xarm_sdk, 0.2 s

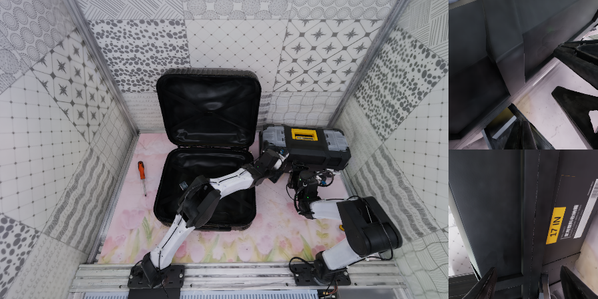R 409 -272 117, 95 -8 -31, -31 1 -95, 65. L 413 -201 104, 51 -63 -59, -77 -64 2, 0. Camera -104 58 895, 62 -1 -78, -1 -100 0
right.set_servo_cartesian([408.9, -272.0, 116.8, -107.9, -0.7, -94.7])
right.set_gripper_position(596)
left.set_servo_cartesian([412.6, -200.5, 104.0, 178.3, -53.8, -49.1])
left.set_gripper_position(0)

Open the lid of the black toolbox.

right.set_servo_cartesian([428.6, -272.5, 119.9, -107.4, -0.2, -94.4])
right.set_gripper_position(590)
left.set_servo_cartesian([403.8, -191.2, 76.6, 178.5, -50.8, -49.4])
